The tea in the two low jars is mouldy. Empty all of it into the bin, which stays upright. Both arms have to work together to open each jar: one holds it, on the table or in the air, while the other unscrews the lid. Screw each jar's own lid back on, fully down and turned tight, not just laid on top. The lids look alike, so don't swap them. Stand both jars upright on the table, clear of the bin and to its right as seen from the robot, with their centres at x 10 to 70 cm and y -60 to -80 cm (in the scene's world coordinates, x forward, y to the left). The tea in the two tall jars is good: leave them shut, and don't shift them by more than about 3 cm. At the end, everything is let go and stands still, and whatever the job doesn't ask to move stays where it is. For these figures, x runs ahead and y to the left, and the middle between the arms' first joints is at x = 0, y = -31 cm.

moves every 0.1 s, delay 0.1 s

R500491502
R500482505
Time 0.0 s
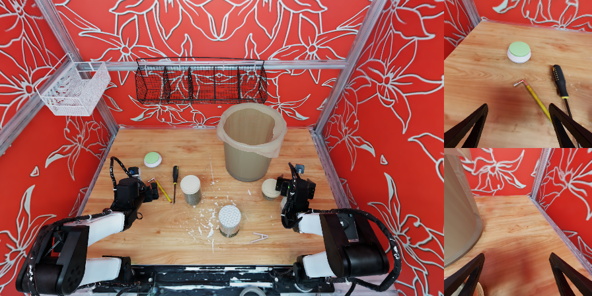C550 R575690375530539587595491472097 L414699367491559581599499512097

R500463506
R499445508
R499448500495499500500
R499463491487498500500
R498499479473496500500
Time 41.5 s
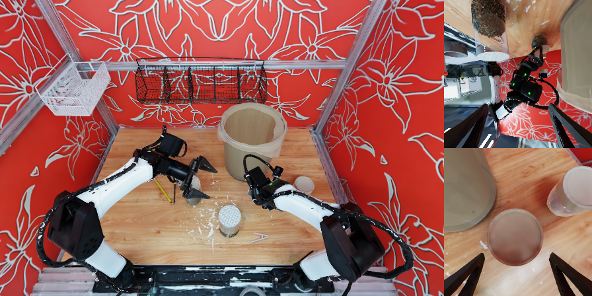C550 R548698358529583547587498451097 L490658345589542482526486595096

R503501506
R505502512
R506504517
R504504521
R503501523
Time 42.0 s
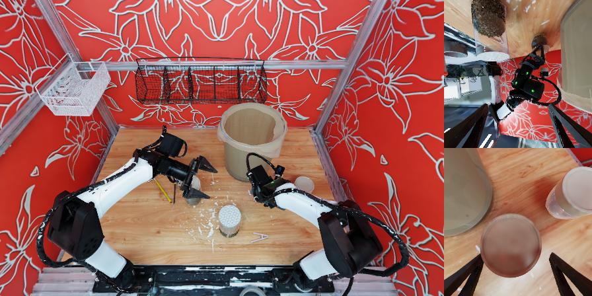C550 R551700360530584545586497450097 L490658345589542482526486595096

R502498525503499501500
R500495521504499501500
R497494516504499501500
R495494511503499501500
R495494510
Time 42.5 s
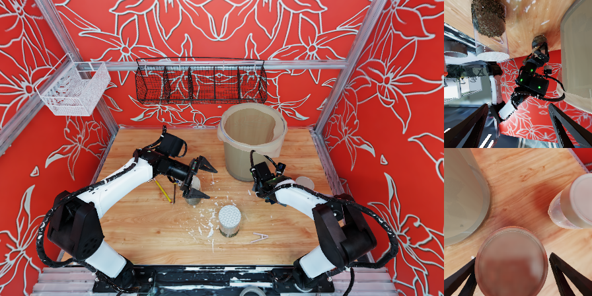C550 R553702365530584545586496450097 L490658345589542482526486595096

R495494509
R495494509
R496495507
R498497504
hold
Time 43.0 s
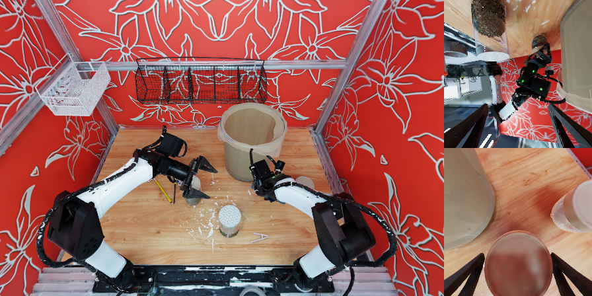C550 R552700367529583547587498450097 L490658345589542482526486595096

hold
hold
R500500500500500500461
R500500500500501500461
R500500500501501501479
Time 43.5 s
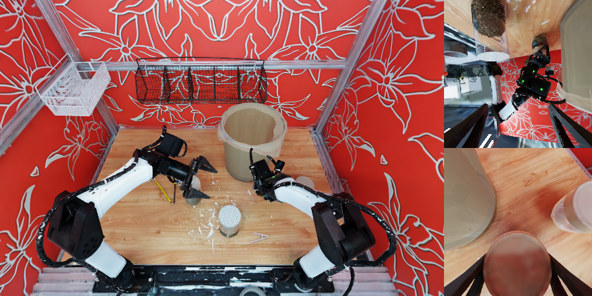C550 R552700367529583547587498450081 L490658345589542482526486595096

R501500500501501501479
R499491497501502501479
R497481495
R490466490503501502490
R483452486506500504490
R466443484512499509490
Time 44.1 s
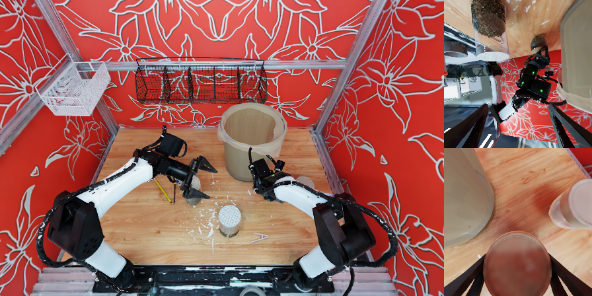C550 R550697365529585545587497450081 L490658345589542482526486595096

R456443483516499513490
R451446481516500514490
R452447482515502515490
R456443482514504516490
R459439481514504517490
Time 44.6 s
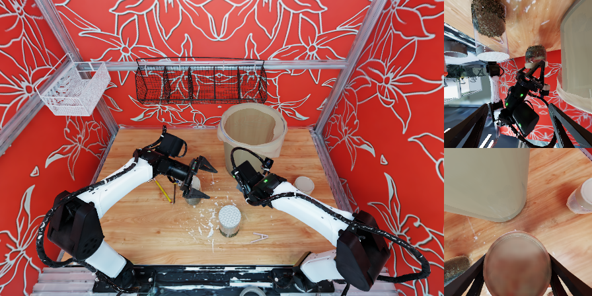C550 R529680358511581558589518459081 L490658345589542482526486595096

R463437477513504518490
R467438474512504518490
R475444474510505516490
R482450476509505515490
R492459481507505512490
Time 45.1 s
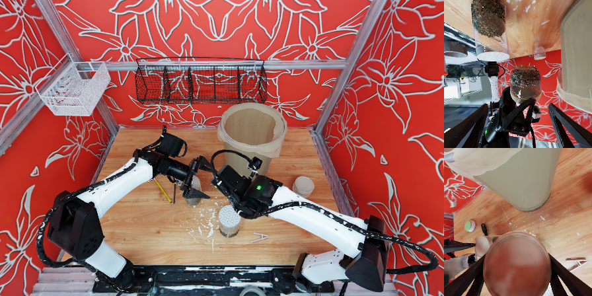C550 R509661348492575565585540465081 L490658345589542482526486595097

R497465486507505511490
R503472493506506508490
R505477498506505506490
R507481502506505505490
R507482503506504504490
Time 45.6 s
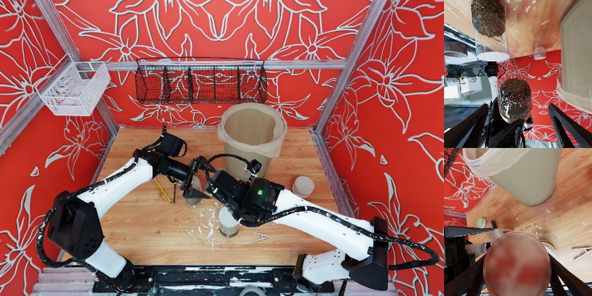C550 R506655342488574566581546463081 L490658345589542482526486595096

R506482503506503504490
R506482503506503504490
R504484503506503504490
R502488502505502503490
R500494501503501501490
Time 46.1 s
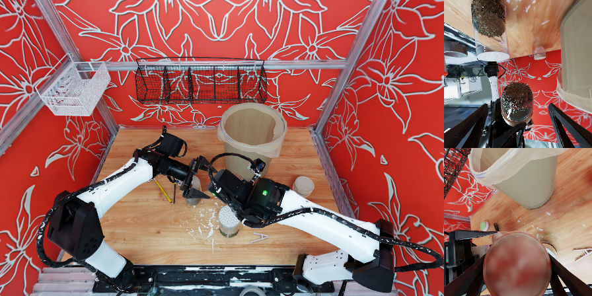C550 R508651343488571570578550463081 L490658345589542482526486595096

R498499501
R498500501
R498501501
R498501501
R498501500
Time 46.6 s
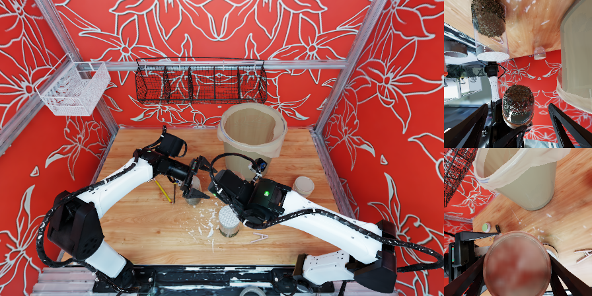C550 R508650343488569571578551464081 L490658345589542482526486595097

hold
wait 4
R489503503
R478505506
R471506509
R470506509
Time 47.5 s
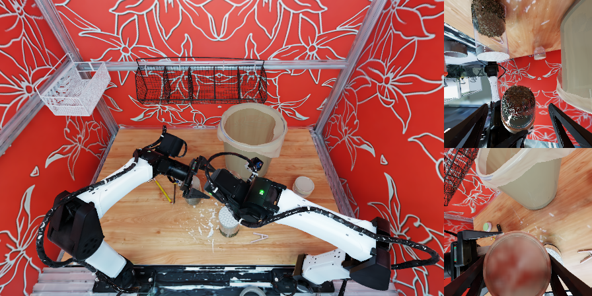C550 R504651344487569571578551464081 L490658345589542482526486595097

R474503508
R475499508
R477499507
R478500507
R487503504
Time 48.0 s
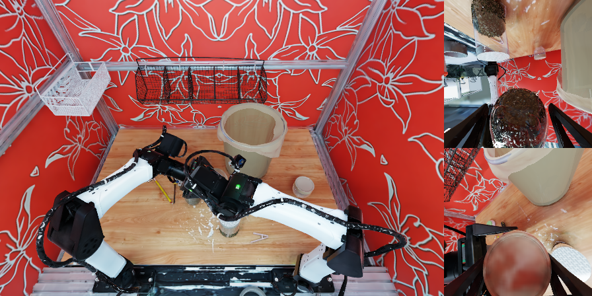C550 R492651347486569571578551465081 L490658345589542482526486595097

R495503503
R501502501
R502501501
R502501501
R502502501
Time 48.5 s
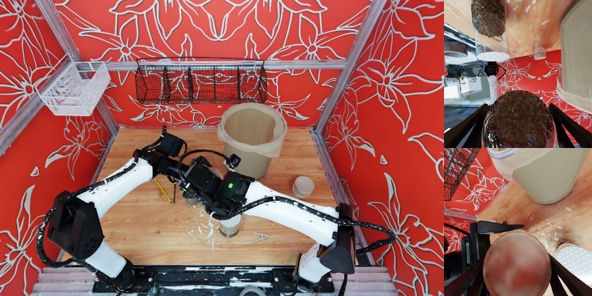C550 R489651348486569571578552464081 L490658345589542482526486595097

R502502501
R502503500
R502502500
R502502500
hold
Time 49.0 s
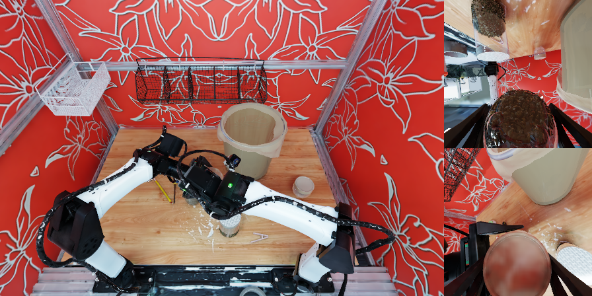C550 R489652348487569571578551464081 L490658345589542482526486595097

hold
R500500500 L500501500500500500461
L500500500500501500461
L500501500500500500479
L500500500500500500480
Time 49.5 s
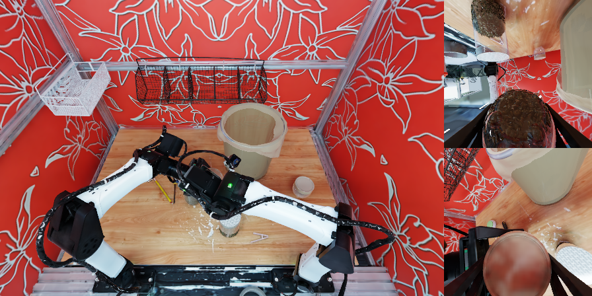C550 R490652348487569571578551464081 L490658345589542482526486595079

L500500500500500500480
hold
R500499501500500500518
R500499500500500500518
R500499500500500500514
R500503498
R499505497491494502500 L501498501
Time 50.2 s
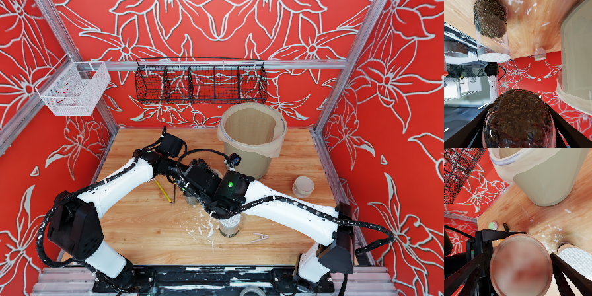C550 R490650348488568572577552464097 L489659345588543482526487596079

R499506497484489506500 L501498501
R497506495478484509500 L501498501
R496503492475481511500 L501498501
R493498487475479513500 L501498501
R493496483474477513500 L501498501
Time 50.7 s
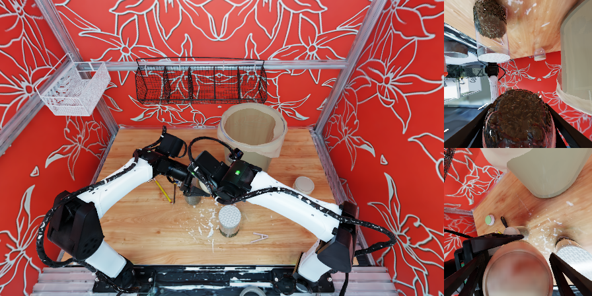C550 R490653351478578558577551461097 L489659345589543482526487596079

R493497480474476513500
R494498479473476513500
R493502479479480509500
R492506480485484505500
R492508481490488502500
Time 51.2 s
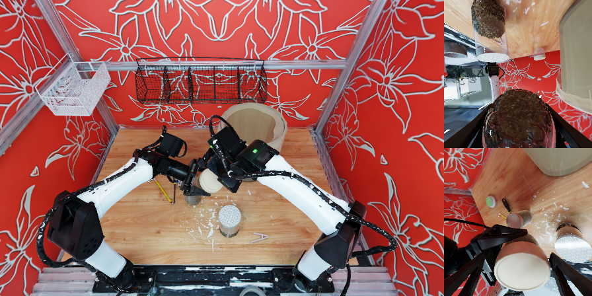C550 R490651351458584533576553461097 L489659345589543482526486595079

R494507484493491501500
R495504488495494501500
R496504490495495501500
R497504492496496501500
R498503495498497500500
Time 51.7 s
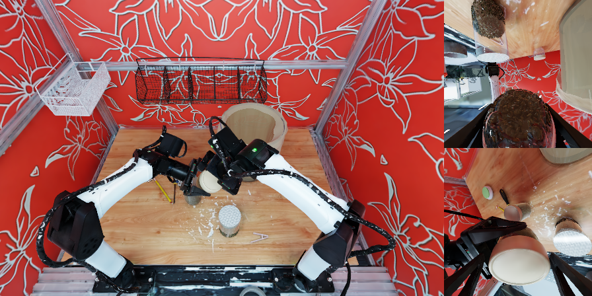C550 R489652348454586525577552463097 L489659345589543482526486595079

R499502497
R500502499
hold
hold
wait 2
R500501500499501500462
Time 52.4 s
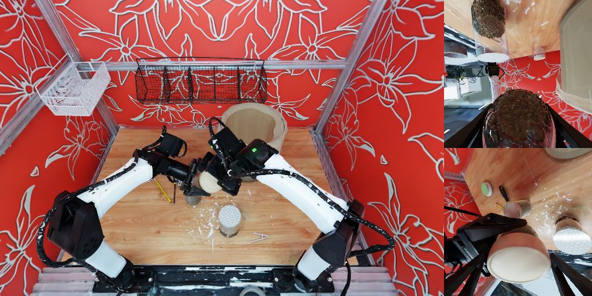C550 R488653347454586522578552464097 L489659345589543482526486595079

R500500500499502500461
R499499501499502501478
R499499501499502501478
R499501501503495499478
R498503501507488496490
R498504502516471491490
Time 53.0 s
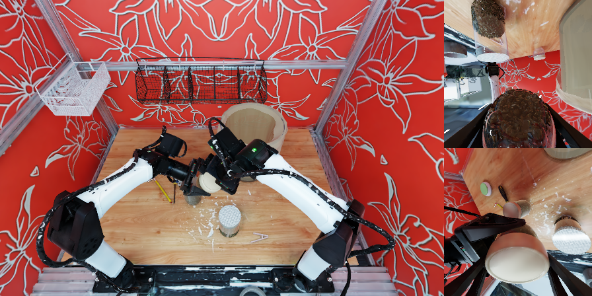C550 R488653347454586522579551466081 L489659345589543482526486595079

R497504502524457487490
R497504501531445484490
R496503501535437481490
R496503501536435481490
R496502501536435481490 L501498499
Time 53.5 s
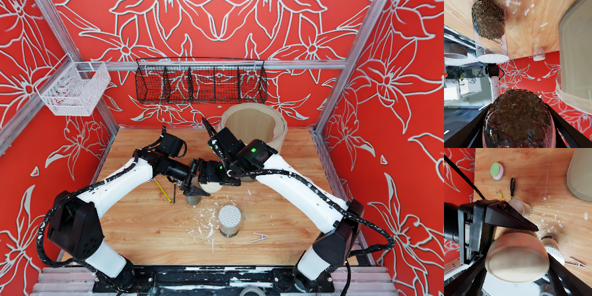C550 R487652347455587523588539526081 L489659345588543483526485595079

R497500500532442483490 L501498499
R498498499529449485490 L501498499
R501494498523459488490 L501498499
R503490496519466490490 L501498499
R506485495515473492490 L501498499
